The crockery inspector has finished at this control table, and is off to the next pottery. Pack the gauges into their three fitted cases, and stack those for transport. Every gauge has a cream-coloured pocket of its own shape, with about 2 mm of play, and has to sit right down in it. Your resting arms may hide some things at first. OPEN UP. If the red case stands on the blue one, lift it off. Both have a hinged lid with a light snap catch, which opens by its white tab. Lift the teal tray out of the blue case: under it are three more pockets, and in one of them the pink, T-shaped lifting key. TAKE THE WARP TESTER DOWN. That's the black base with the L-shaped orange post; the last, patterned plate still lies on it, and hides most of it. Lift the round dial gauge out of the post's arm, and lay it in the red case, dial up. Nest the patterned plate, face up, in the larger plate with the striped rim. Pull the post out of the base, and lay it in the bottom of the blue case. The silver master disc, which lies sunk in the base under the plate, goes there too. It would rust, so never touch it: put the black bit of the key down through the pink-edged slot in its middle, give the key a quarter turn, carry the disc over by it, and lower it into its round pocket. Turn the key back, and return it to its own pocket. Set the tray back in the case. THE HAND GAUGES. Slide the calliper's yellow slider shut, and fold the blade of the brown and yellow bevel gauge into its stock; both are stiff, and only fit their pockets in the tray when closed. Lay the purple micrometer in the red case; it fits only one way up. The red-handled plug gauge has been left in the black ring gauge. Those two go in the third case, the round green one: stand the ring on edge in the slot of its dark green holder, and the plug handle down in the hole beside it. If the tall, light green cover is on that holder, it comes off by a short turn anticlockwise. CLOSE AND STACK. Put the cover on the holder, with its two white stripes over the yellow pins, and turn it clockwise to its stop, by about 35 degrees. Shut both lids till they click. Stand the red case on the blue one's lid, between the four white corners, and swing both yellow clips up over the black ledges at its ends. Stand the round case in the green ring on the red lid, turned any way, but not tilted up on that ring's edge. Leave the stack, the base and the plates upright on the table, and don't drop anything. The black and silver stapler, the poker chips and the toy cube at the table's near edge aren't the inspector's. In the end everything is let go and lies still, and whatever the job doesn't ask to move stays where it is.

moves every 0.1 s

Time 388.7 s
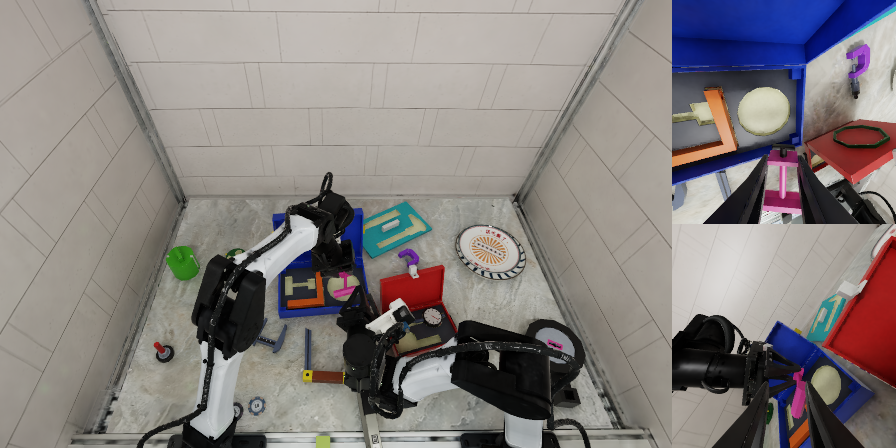C549 R518682355509502600555583493036 L509697376534594509593465508030

L510463505499480492500
L508465504499481492500
L507466504499482492500
L507465505500483493500
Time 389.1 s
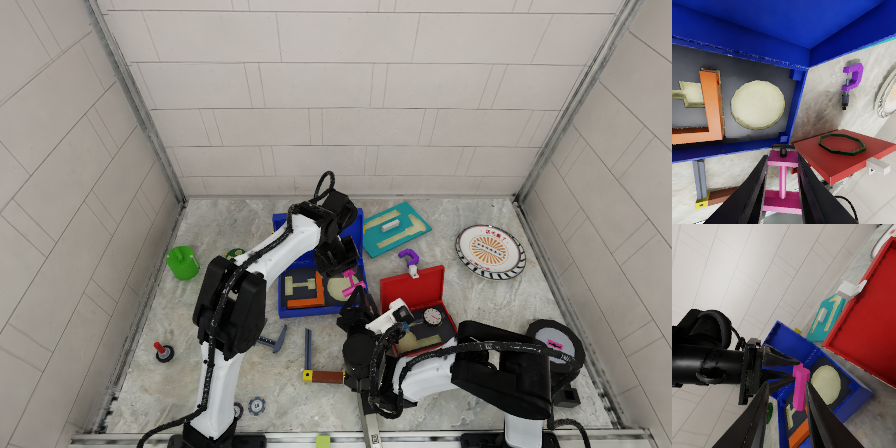C549 R518682355509502600555583493036 L511696376536593509589463528030

L509463505501485493500
L509462505502487493500
L508464504502488493500
L505468504503492495500
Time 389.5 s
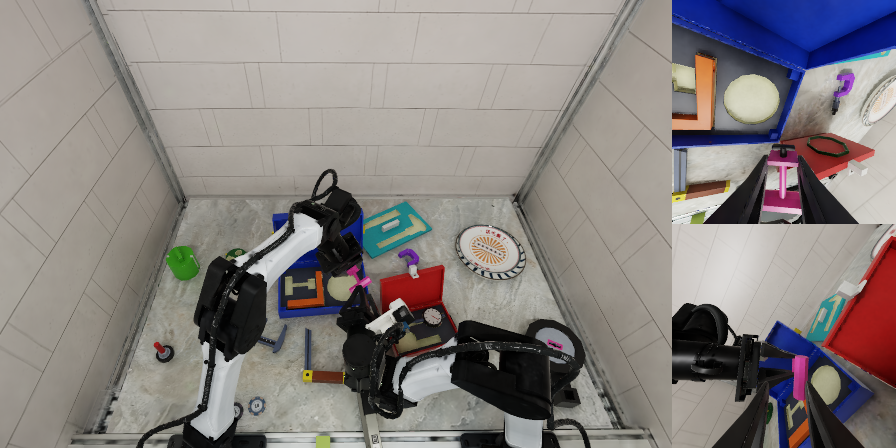C549 R518682355509502600555583493036 L513694376538592510584462539030

L503469504504495495500
L503469504505497496500
L502470504506498496500
L502470505506499497500
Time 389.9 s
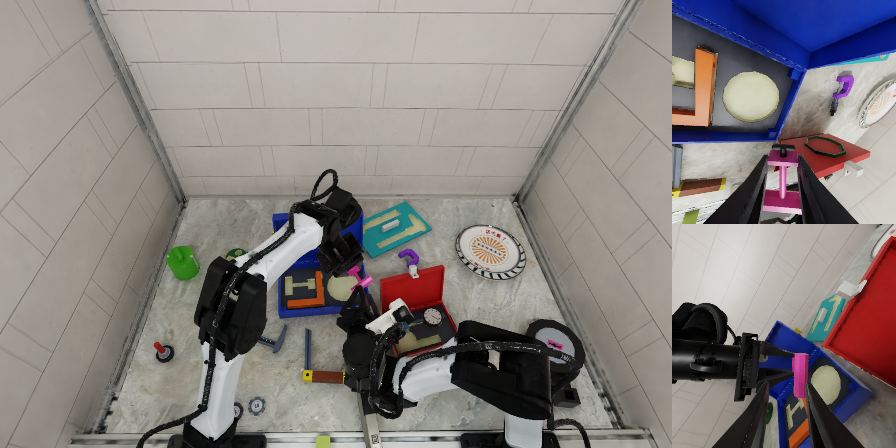C549 R518682355509502600555583493036 L514693376538592510582462542030

L502470505506499497500
L502473504506499497500
L500482502504499498500
L499494500
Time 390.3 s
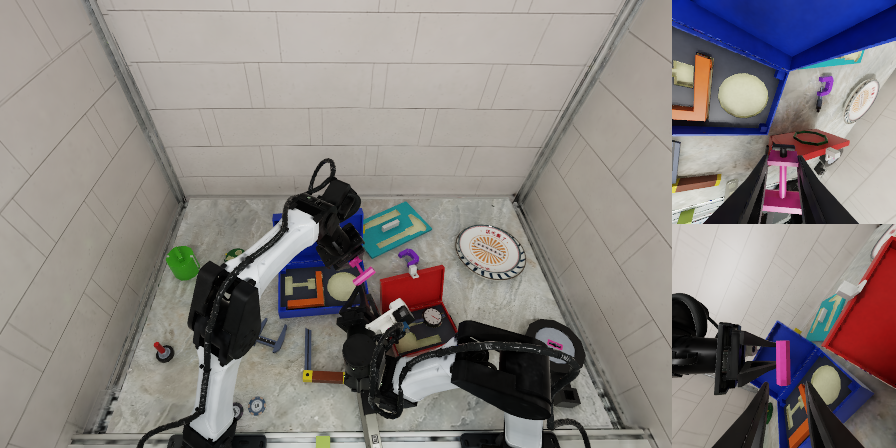C549 R518682355509502600555583493036 L514685377541590515580456541030

L499503501
L499507501
L499506501
L500506502
L500506502
L500506502
L500506502
L500506501
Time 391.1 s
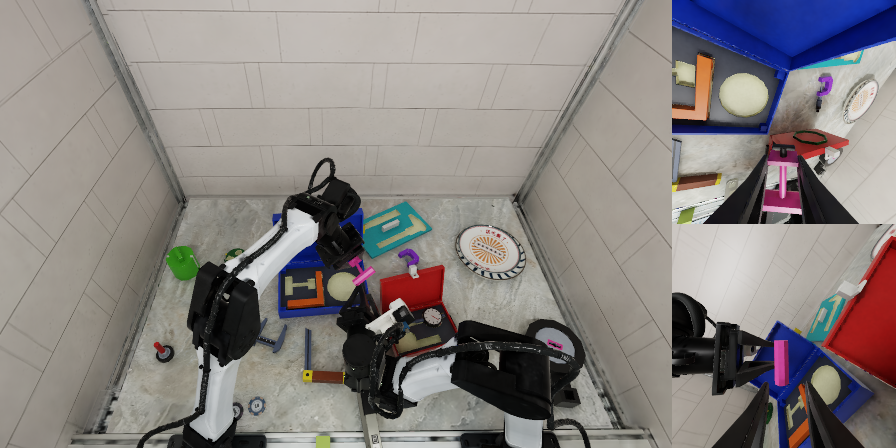C549 R518682355509502600555583493036 L514685376541590515580456541030

L500505501
L500503501
hold
hold
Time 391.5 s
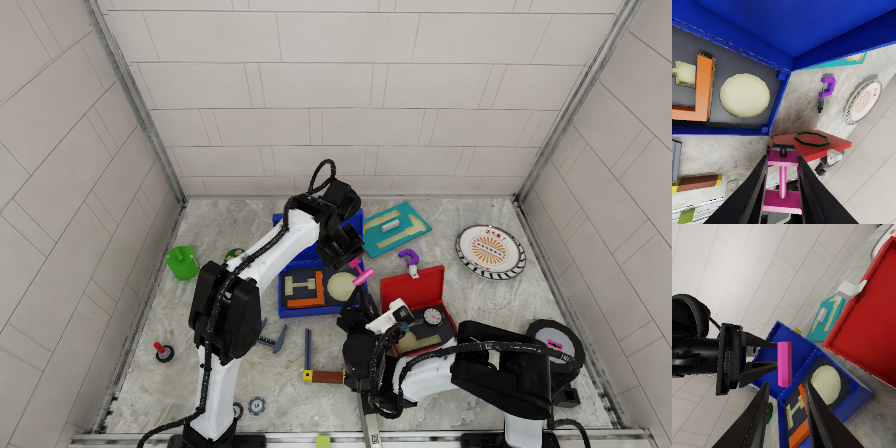C549 R518682355509502600555583493036 L514686377540590515580457541030

hold
hold
R500500509500499500518
R499499516500498500518
R499499516500498500510
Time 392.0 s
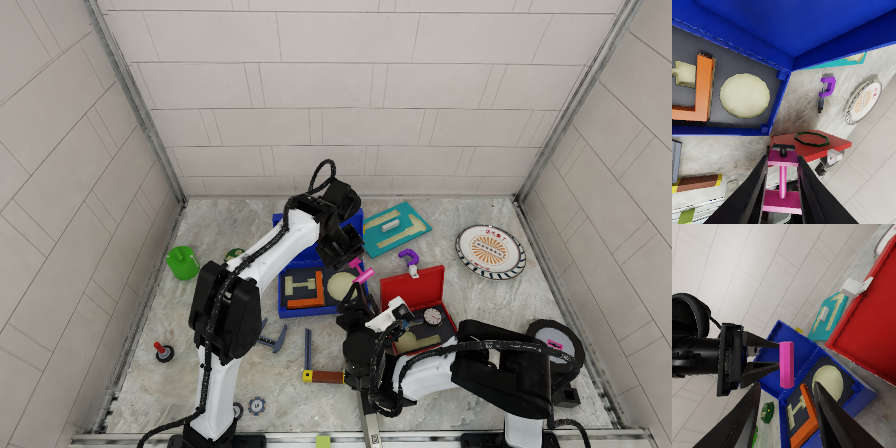C549 R517682357508502600554584494054 L514686377540590515580457541030

R500500518
R500502516
R499503516
R500505512499499497500
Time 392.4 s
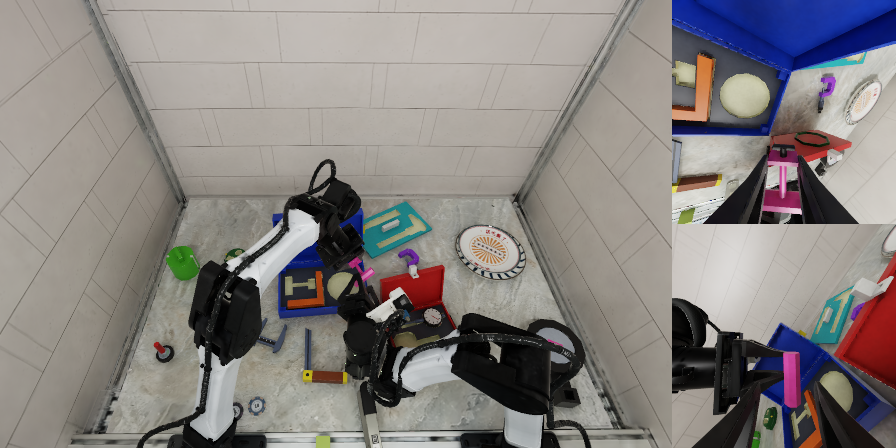C549 R518680361508502600553585495054 L514686377540590515580457541030

R500506511499499497500
R501507510499500496500
R502507512499500497500
R502507512499501497500
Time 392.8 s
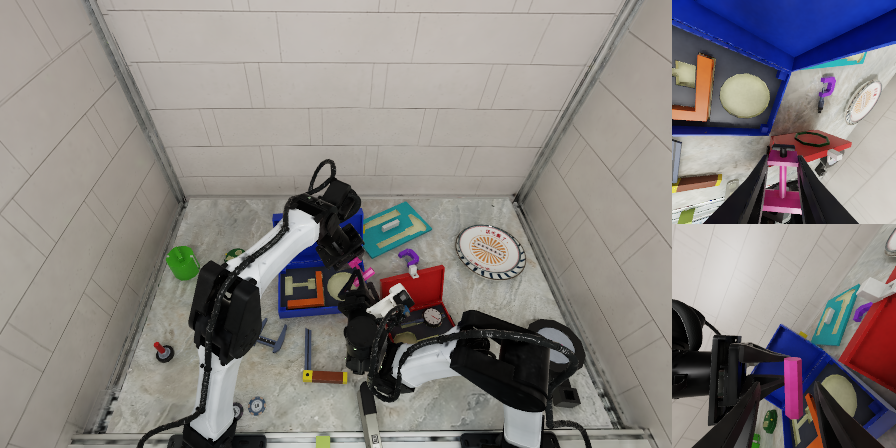C549 R518680363508502600553585495054 L514686377540590515580457541030

R502506512499501497500
R501506509499500497500
R501507507499500497500
R501508505499500496500
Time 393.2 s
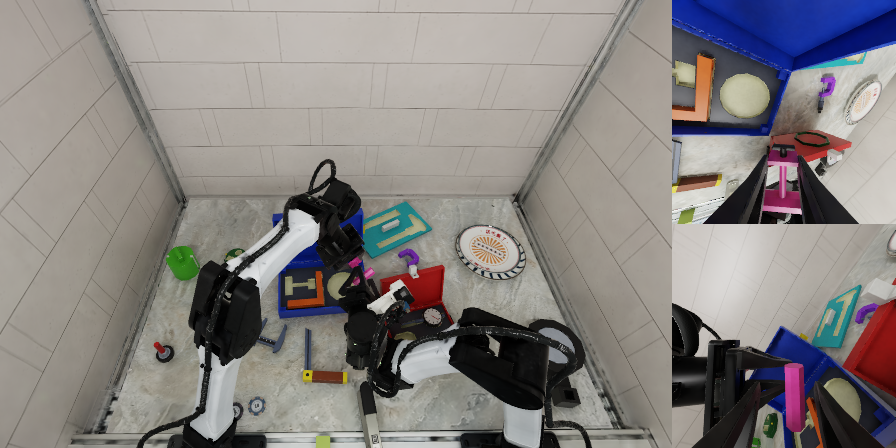C549 R518680365508501600553585494054 L514686377540590515580457541030

R500508504499500496500
R501507504499500497500
R501506504
R501505503
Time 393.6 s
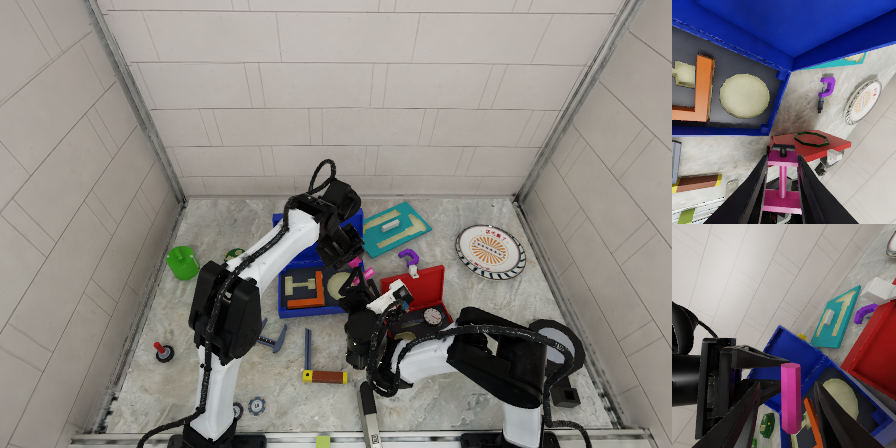C549 R519681366508502600554584494054 L514686377541590515580457541030

R500504502
hold
hold
hold
hold
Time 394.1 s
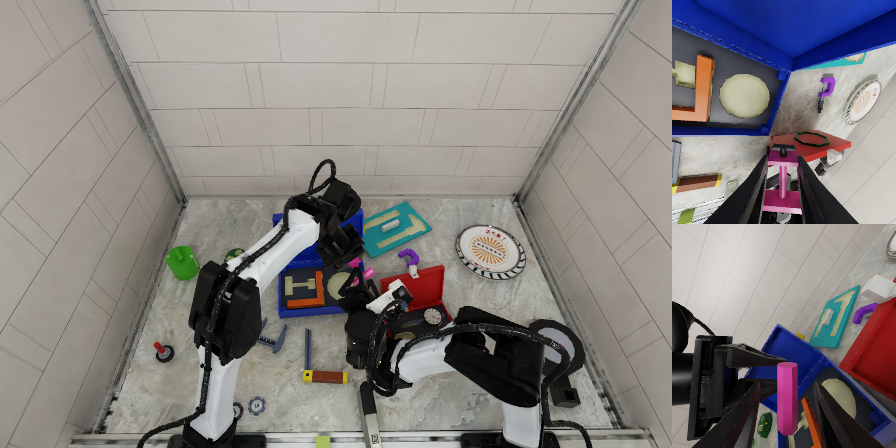C549 R518682366508502600555583494054 L514686377541590515580457541030

R500499500500500500460
R500499500500500500460
R501499500500500500476
R500499499500500500494
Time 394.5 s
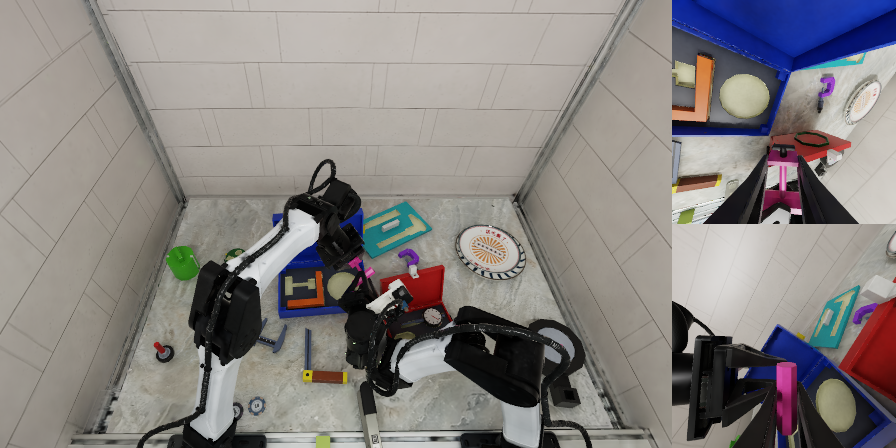C549 R518682366508502600555583494018 L514686377541590515580457541030

R500499499500500500494
R500499500500500500494
R500499500500500500504
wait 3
L500500500500500500514
L500500500500500500512
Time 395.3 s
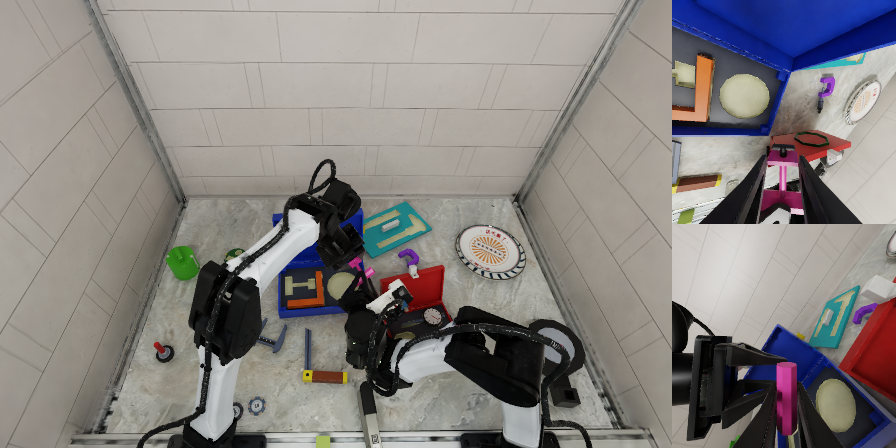C549 R518682366508502600555583494018 L514686377541590515580457541037

L500500500500500500508
hold
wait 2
L494492496499501501500
L489487493
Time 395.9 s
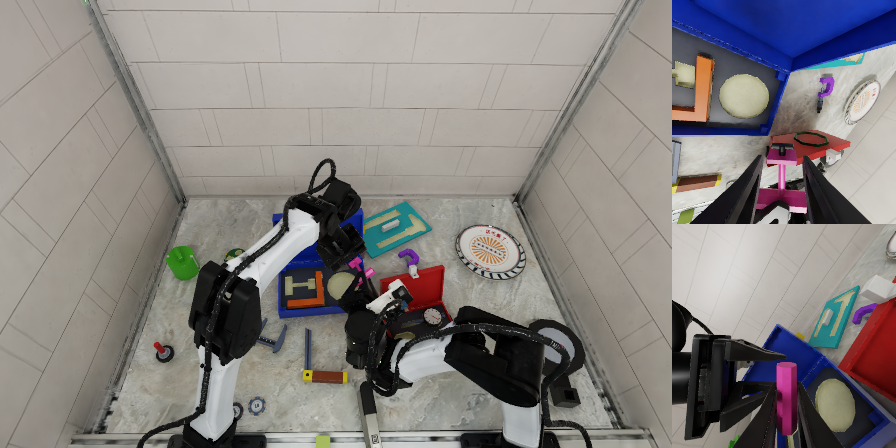C549 R518682366508502600556583493018 L514685377541590515580457541041

L488487492498501501500
L488485490
L487480492
L488477494501501500500
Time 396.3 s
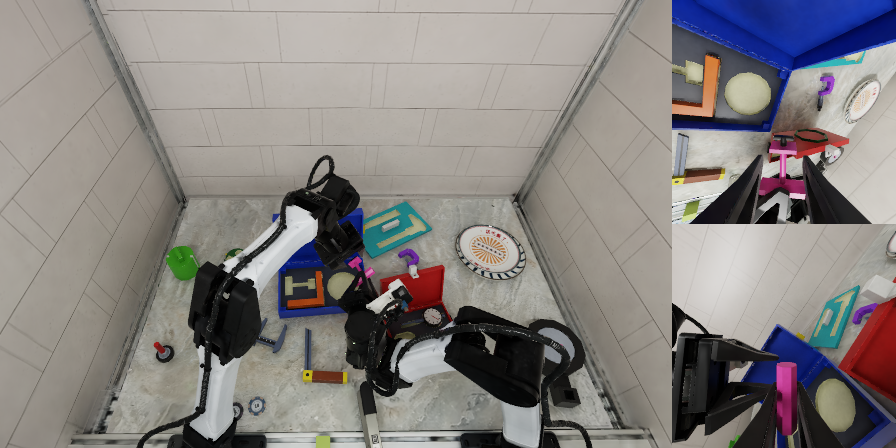C549 R518682366508502600556583493018 L513682376540591514581458541041

L489480494
L489482492
L490480493
L490479494501501499500
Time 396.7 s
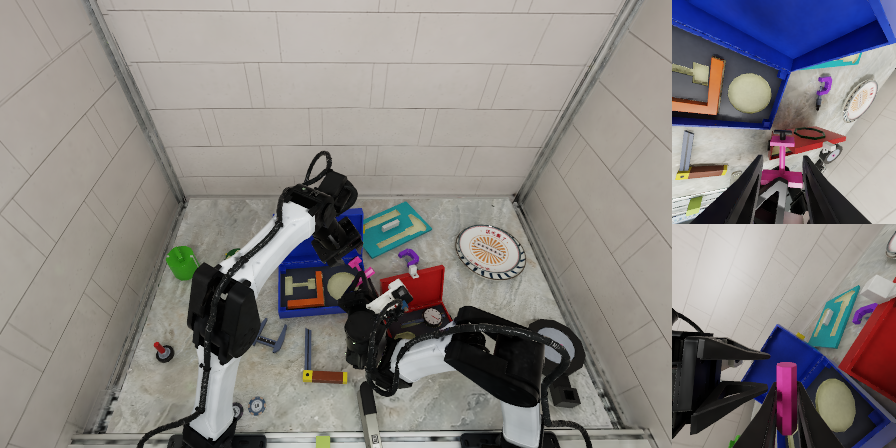C549 R518682366508502600556583493018 L512680376540591514581458541041

L490480494
L491483493
L492484493
L493486493
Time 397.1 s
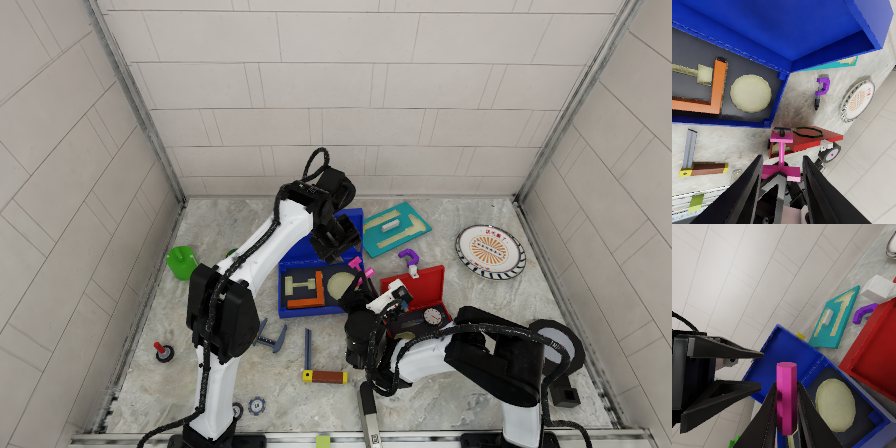C549 R518682366508502600556583493018 L511678376539591515581458542041

L494488493
L494488493
L495488494
L497492496
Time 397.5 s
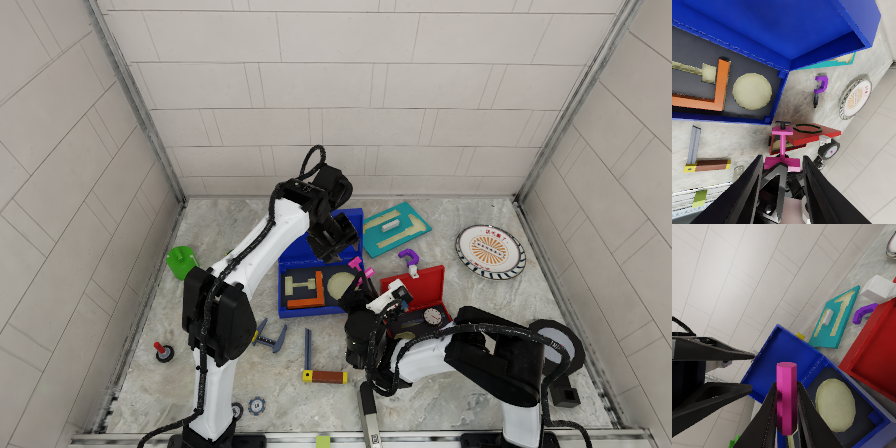C549 R518682366508502600556583493018 L509675375540590515581457541041

L499498497
L500503499
L500504500
L500504501
L500504501
L500504501
L500504501
L500504501
L500504501
L500503501
L500503501
L501503500
L501503500
L501503500
L501503500
L501503500
L501503500
L501503500
L501503500
R505499498498501499500 L500503500
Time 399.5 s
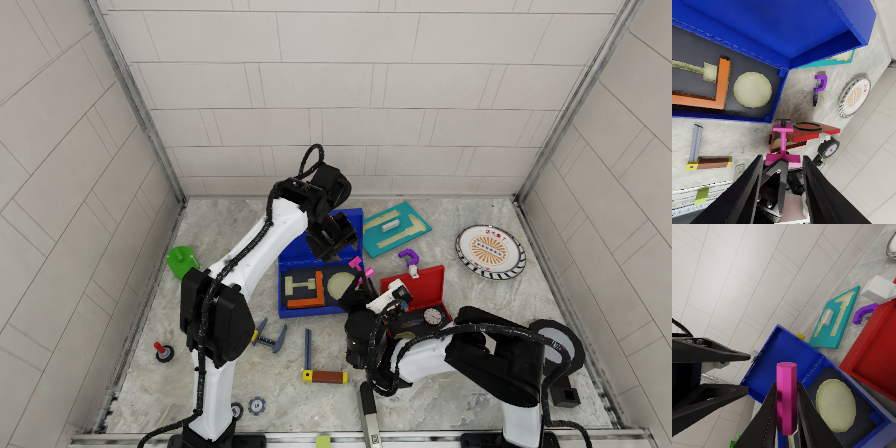C549 R518682366508502600556583493018 L509674375541590515581457540041

R510499497497503497500 L500502500
R521497495494505494500
R529498493491507490500
R538501491489509489500
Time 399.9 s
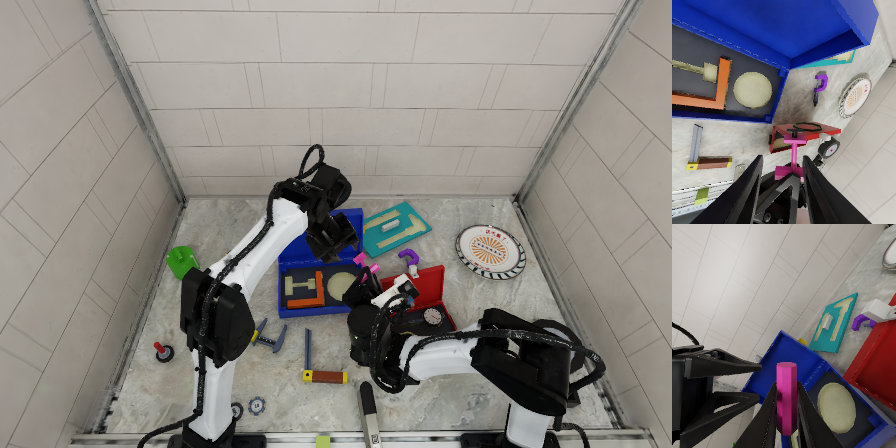C549 R522675365510505599556582490018 L509674375541590515581457540041

R543506489488511488500
R545510488487511487500
R545513488486511486500
R547512487486511487500
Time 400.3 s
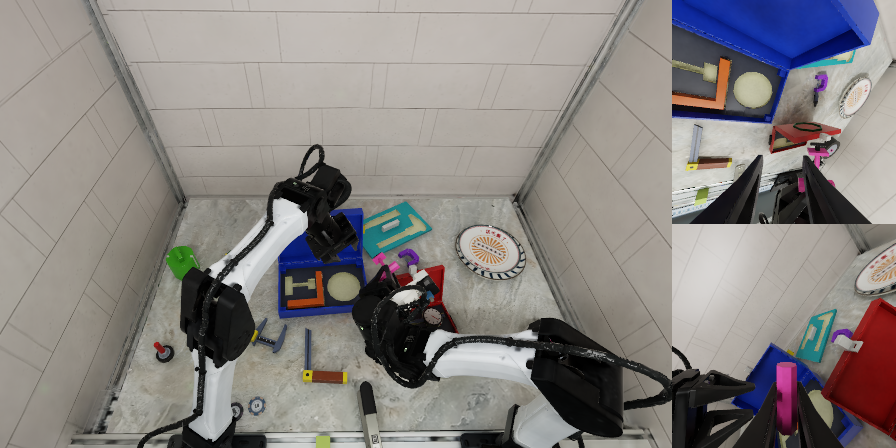C549 R533672363518514597559577478018 L509674375541590515581457540041

R547510487487512489500
R546506487488512491500
R546504487488512491500
R546505487488512492500
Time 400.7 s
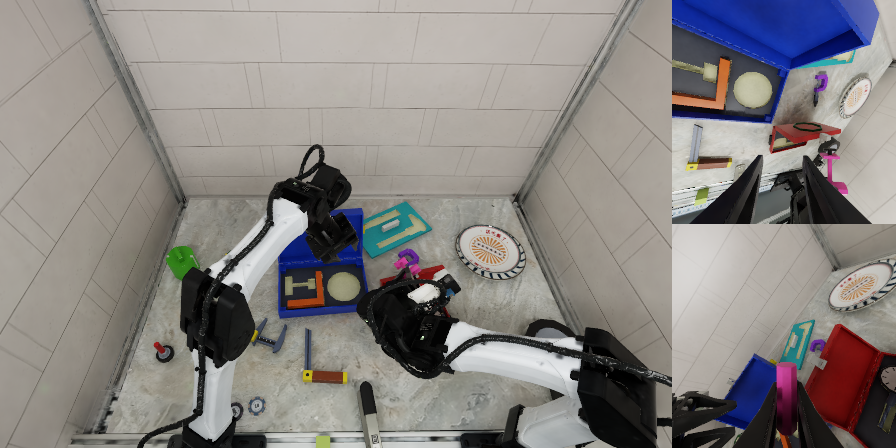C549 R544670360527524593559572464018 L509674375541590515581457540041

R545507486488512493500
R543509486488511494500
R542509486488510494500
R546511484486511495500
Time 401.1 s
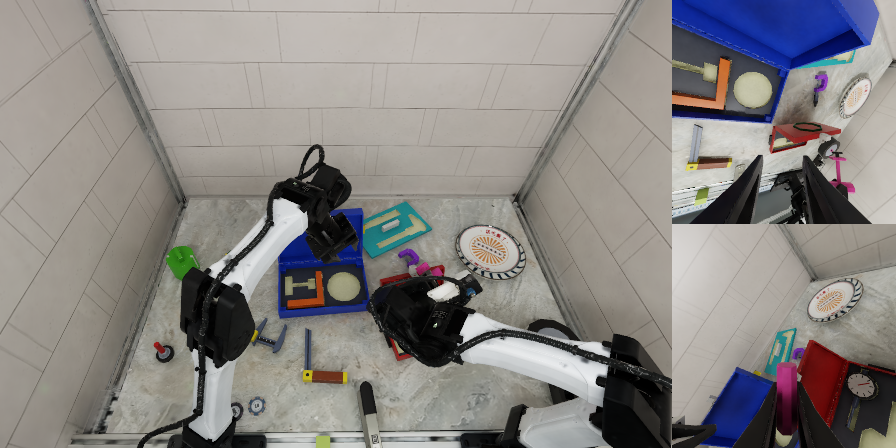C549 R555670357536533587556567452018 L509674375541590515581457540041

R549512482484512495500
R548513481483512496500
R549515481482513497500
R550516481482514498500
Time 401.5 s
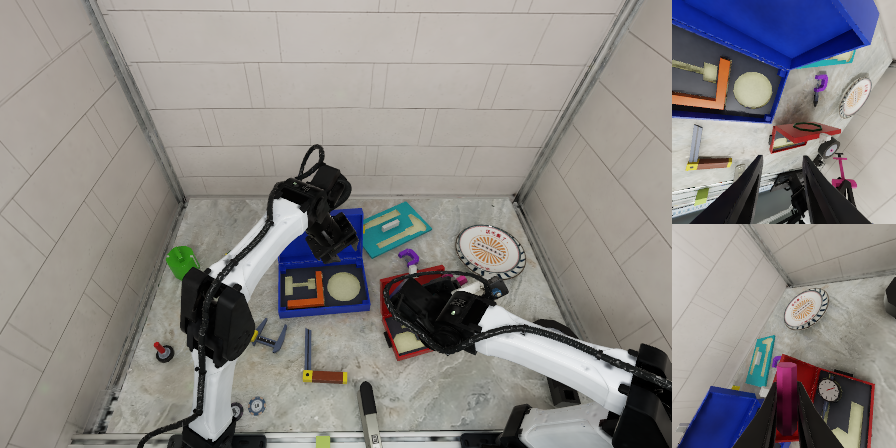C549 R569672354545545577548560436018 L509674375541590515581457540041

R543514484484513498500
R542515484483513499500
R543516484483513500500
R536514486485511500500
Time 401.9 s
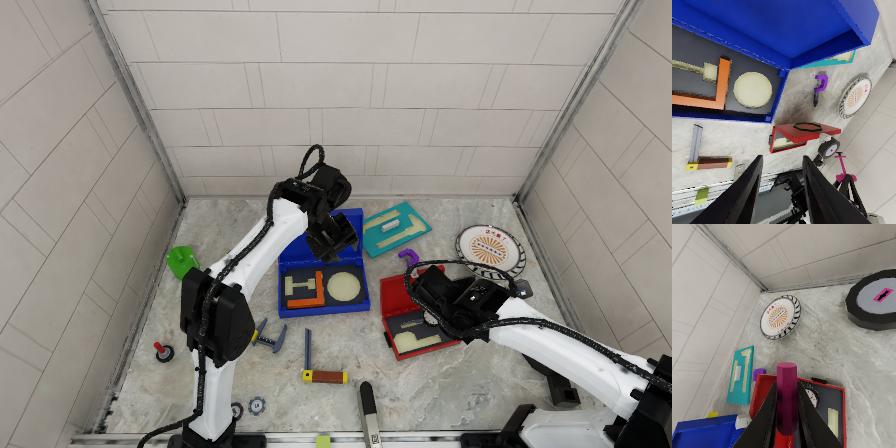C549 R582675351553557563535553423018 L509674375541590515581457540041

R536515485485511501500
R538518484483511501500
R532516486485509499500
R535517485483510500500
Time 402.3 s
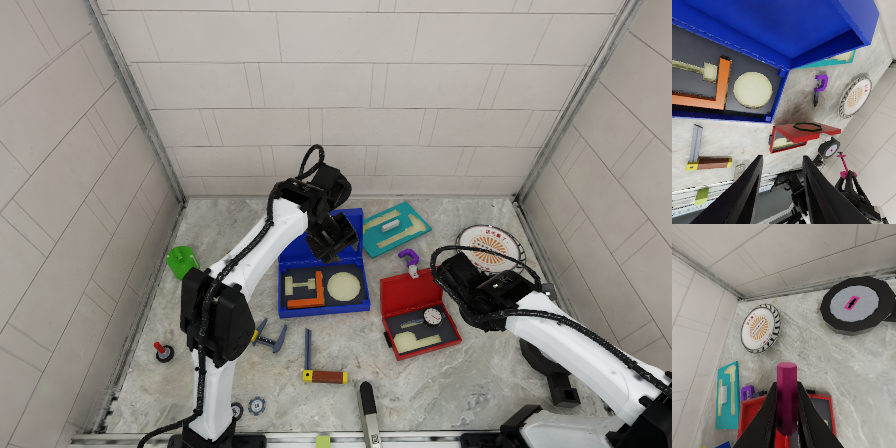C549 R592678349556566550521548415018 L509674375541590515581457540041

R536519483482510501500
R531517485484509501500
R532517484483510502500
R532518483482511503500
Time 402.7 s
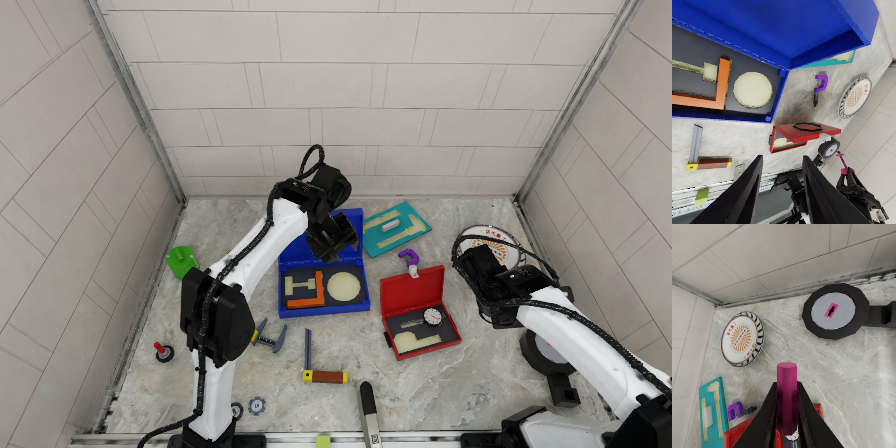C549 R602681346557574536507539408018 L509674375541590515581457540041

R528516485485509502500
R530516485484510503500
R531518485482511505500
R527516486484510504500
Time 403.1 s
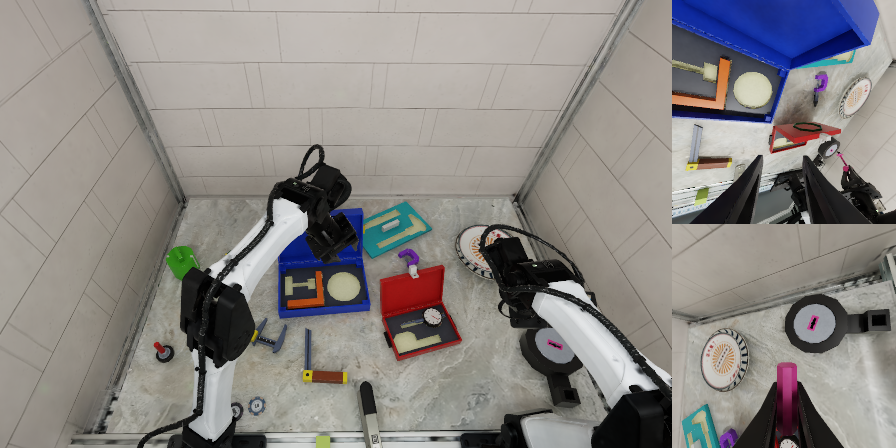C549 R614684344556580520490531405018 L509674375541590515581457540041

R528516485483511505500
R528516483483512507500
R538516481481517509500
R537516479481517509500
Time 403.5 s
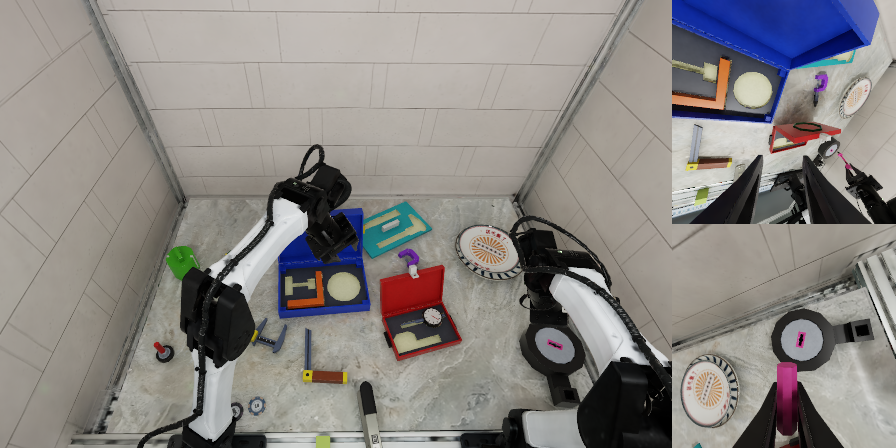C549 R625686341552586503472521406018 L509674375541590515581457540041

R523514482483511508500
R517512483485508507500
R514512484486508507500
R515511484486509507500
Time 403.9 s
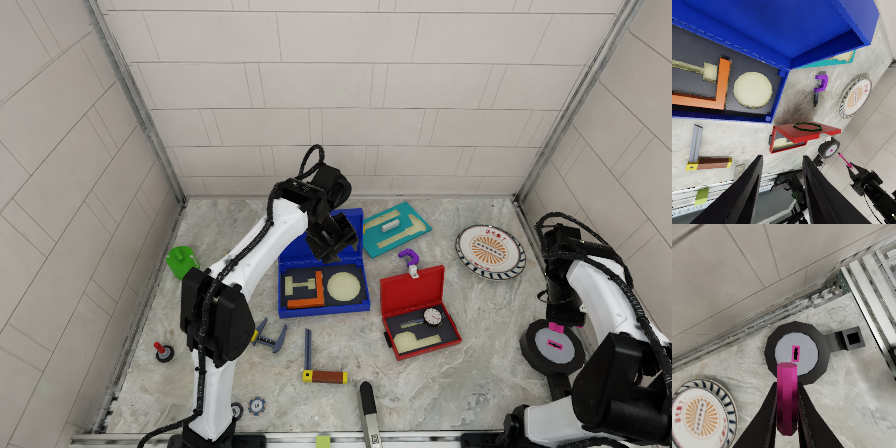C549 R633688339546589492460513409018 L509674375541590515581457540041

R512511484487507506500
R507513487489504504500
R503514489491503502500
R503515491492503501500
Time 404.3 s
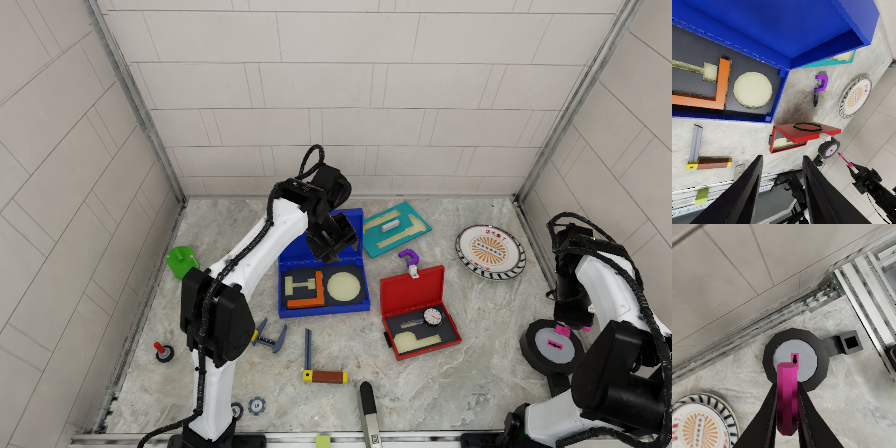C549 R636689338543590488456509411018 L509674375541590515581457540041

R502517491492502501500
R501519490491502501500
R499522488490501501500
R498522486489501501500
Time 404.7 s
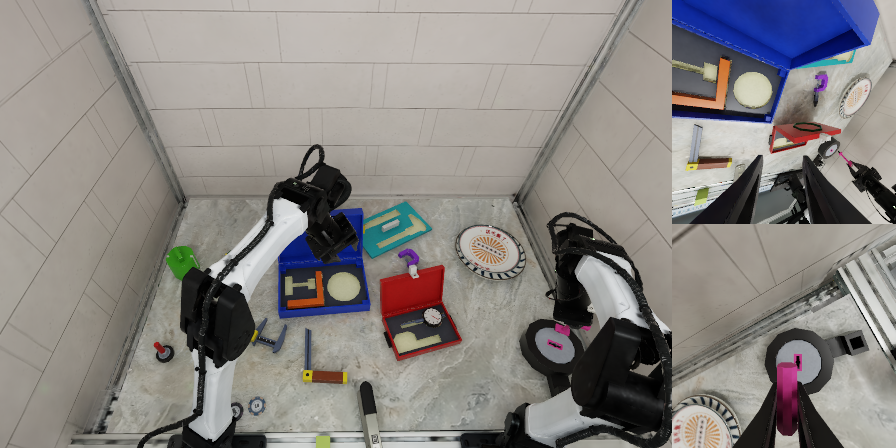C549 R637690339543590489455510411018 L509674375541590515581457540041

R498520486490501501500
R499516487490502501500
R499515487490502501500
R499514487490501501500
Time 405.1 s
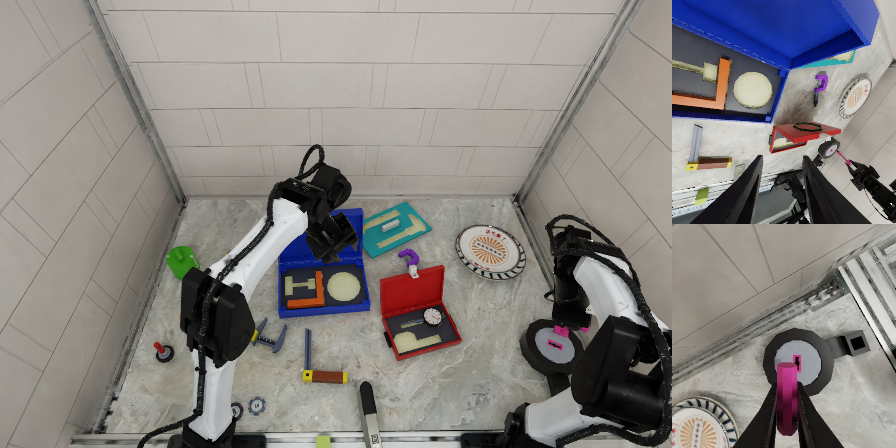C549 R637692339543590488455509411018 L509674375541590515581457540041

R499513487490501501500
R499511487491501501500
R499506489494501500500
R500502491496501499500
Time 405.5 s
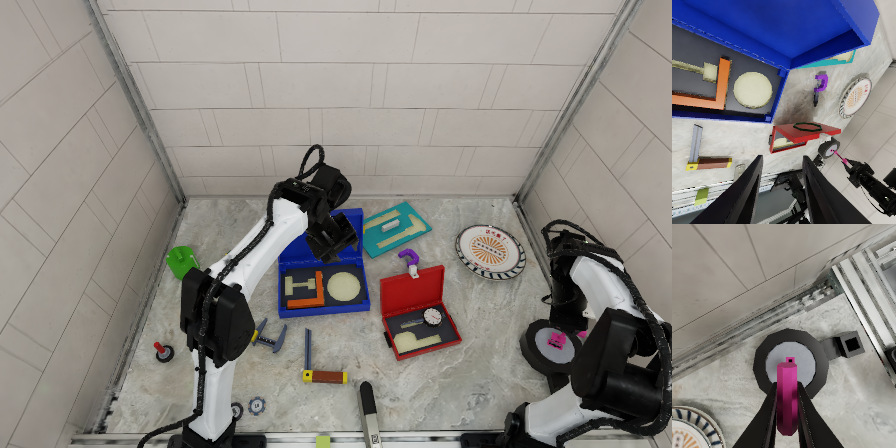C549 R636695337541589482455503411018 L509674375541590515581457540041

R501499494
R501498497
R501499499
hold
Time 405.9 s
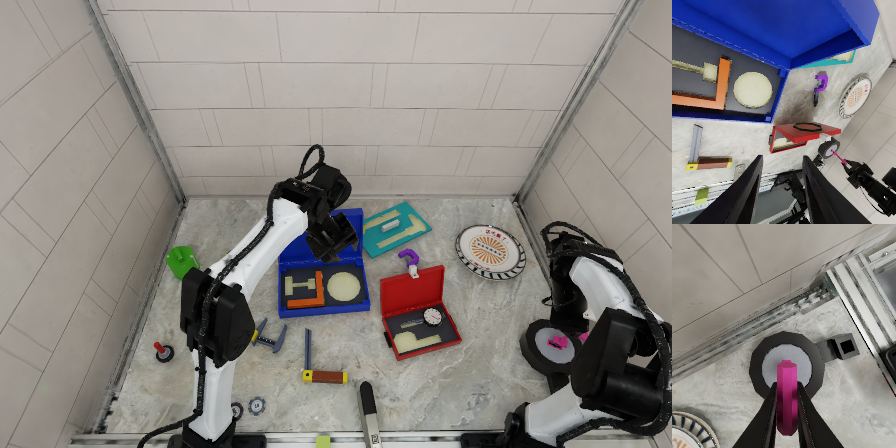C549 R636695336542589480454502411018 L509674375541590515581457540041

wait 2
R499502500
R498505500
R498506500
R500504501
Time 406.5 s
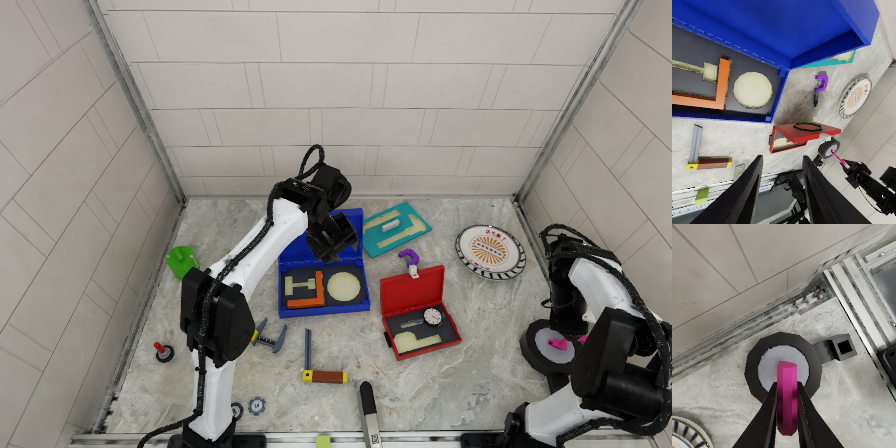C549 R636696334541588479454500411018 L509674375541590515581457540041

R500502503
R501501504
R501501504
R501500504
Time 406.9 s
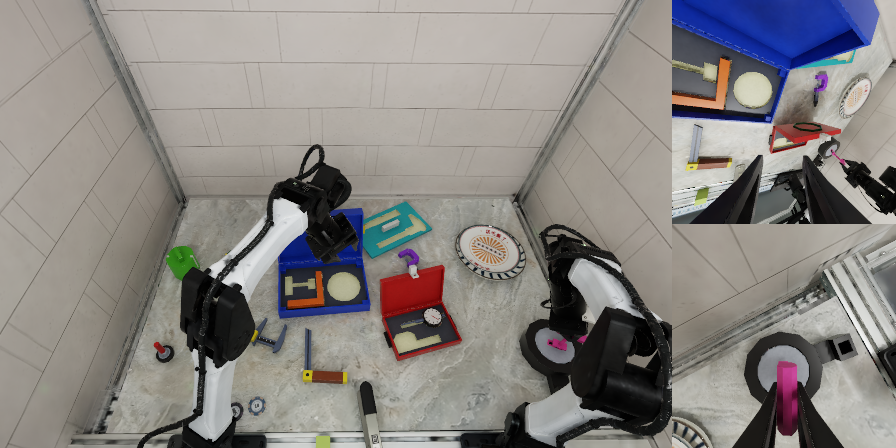C549 R636696335542588479454501411018 L509674375541590515581457540041

R500500504
R500500502
hold
hold
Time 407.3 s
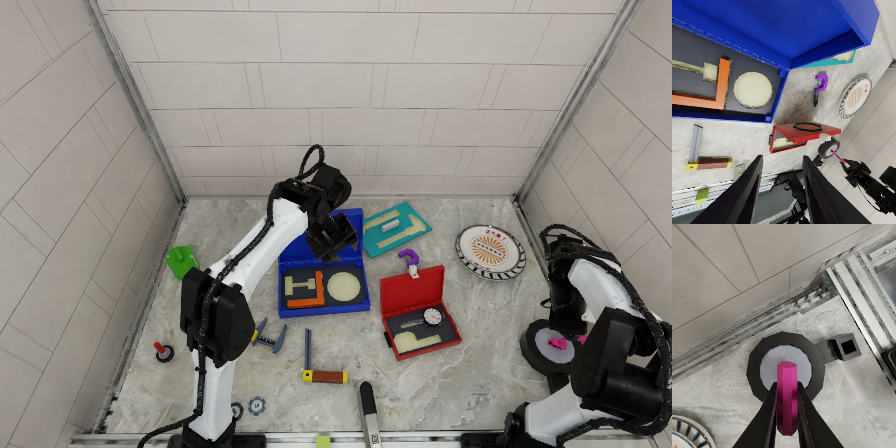C549 R636696335542589480454502411018 L509674375541590515581457540041

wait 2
R498499502
R497499504
R497499504
R498499503
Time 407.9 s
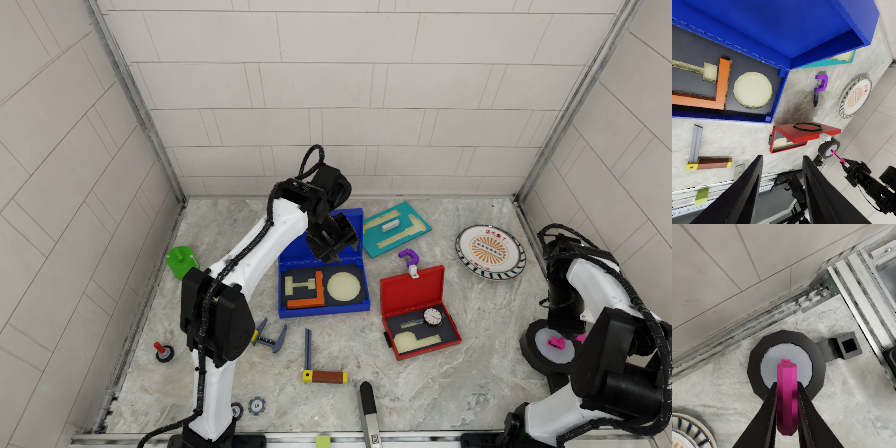C549 R635697336542589480454502411018 L509674375541590515581457540041

R500499502
R500499502
R500499502
R500499502
R500499502
R500499502
R500499502
hold
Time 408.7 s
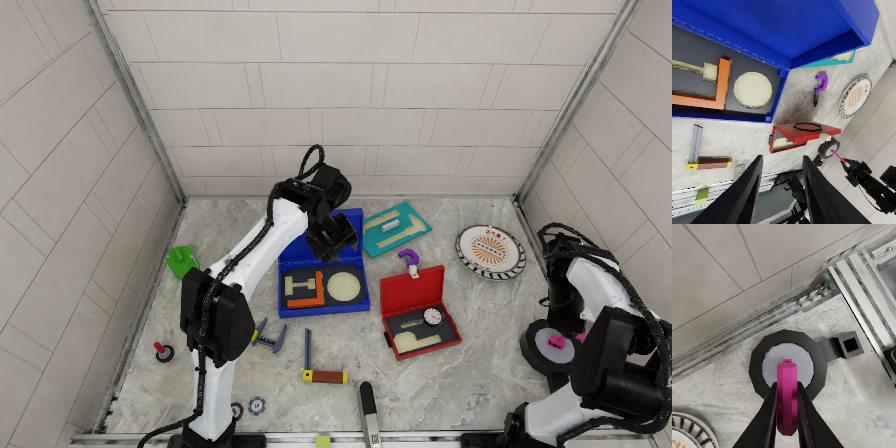C549 R636696336542589481454503411018 L509674375541590515581457540041

hold
hold
hold
hold
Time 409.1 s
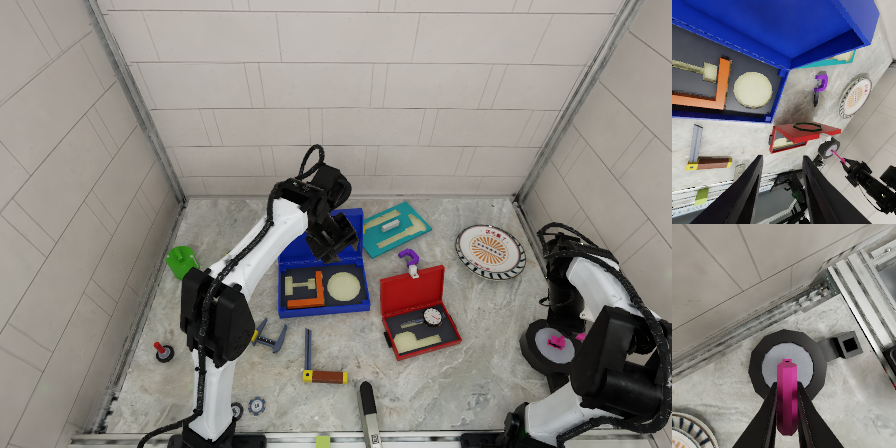C549 R635696336542589480454502411018 L509674375541590515581457540041

hold
R500503501
R500506502501500500500
R501508503
R501510502
R500512500
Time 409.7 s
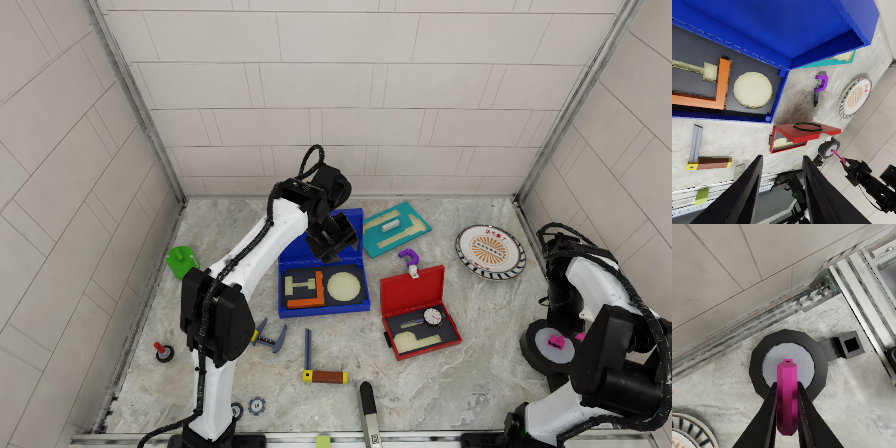C549 R636697337542588480454502411018 L509674375541590515581457540041

R500514499500500500500
R500514499
R500514498
R499514497
R499514497
R500514497
R500514497
R500514497
R500514497
R499510496
R499505494499501502500
R500501496
R500498498501501501500
R500498499
R500498499
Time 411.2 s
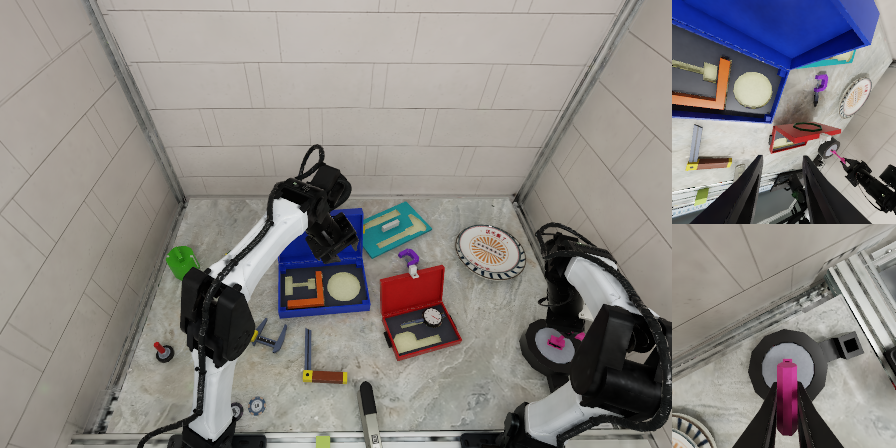C549 R635697336543588480455502411018 L509674375541590515581457540041

R500498499
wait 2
R500499498
R500499497
R500499497
R499499497
